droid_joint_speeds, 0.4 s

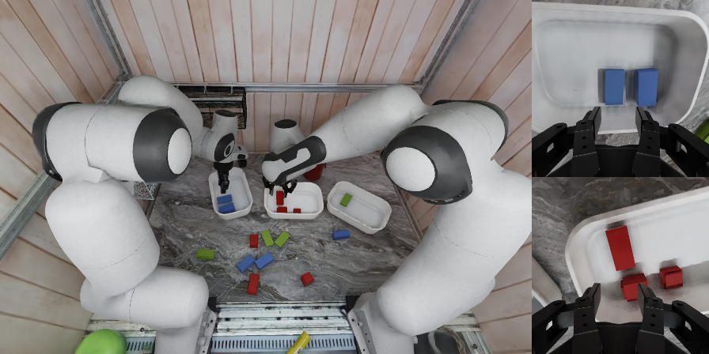R joints 21 15 13 -130 1 141 3, 425 -2 101, -10 3 -99, -27 -96 0, 42. L joints -9 11 -3 -134 10 133 9, 459 229 105, -17 15 -97, -95 -30 12, 40. Camera -125 58 879, 63 -1 -77, -1 -100 0

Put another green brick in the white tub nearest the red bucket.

[0.36, -0.40, 0.10, -0.62, 0.27, 0.40, 1.76, 0.06, 0.00, -0.35, -0.01, -0.14, -0.06, -0.20, 0.05, 0.53]
